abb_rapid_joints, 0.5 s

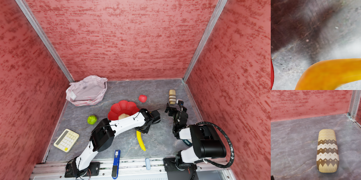R joints -3 90 14 62 5 5, 371 -341 113, 96 -15 -23, -16 -99 -4, 96. L joints -62 131 111 -73 -8 -37, 219 -64 50, 10 13 -99, -43 -89 -16, 26. Camera -62 -17 865, 62 -3 -78, -5 -100 0
T_ROB_R: MoveAbsJ [-3.3,89.6,14.4,62.2,5.2,5.3], vmax, fine, tool0;
T_ROB_R: g_MoveTo 95.5;
T_ROB_L: MoveAbsJ [-62.5,131.4,110.6,-72.8,-8.5,-36.9], vmax, fine, tool0;
T_ROB_L: g_MoveTo 25.6;

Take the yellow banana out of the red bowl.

T_ROB_L: MoveAbsJ [-62.3,131.4,105.2,-64.4,-10.4,-39.3], vmax, fine, tool0;
T_ROB_L: g_MoveTo 0.0;
